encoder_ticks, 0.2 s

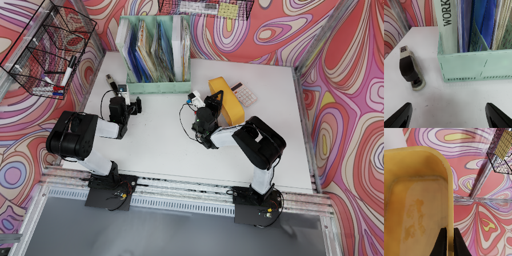R joints 50 108 46 67 74 -98, 373 -113 187, 91 -42 4, -1 7 100, 6. L joints -3 90 21 45 -11 0, 381 314 74, 90 15 -40, 13 -99 -8, 90. Camera -159 -30 890, 45 3 -89, 10 -99 2
2612,3280,2567,2810,2891,933,6,2013,3075,2284,2560,1919,2050,90

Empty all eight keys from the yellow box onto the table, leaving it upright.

2597,3331,2550,2947,2842,835,0,2013,3075,2284,2560,1919,2050,90
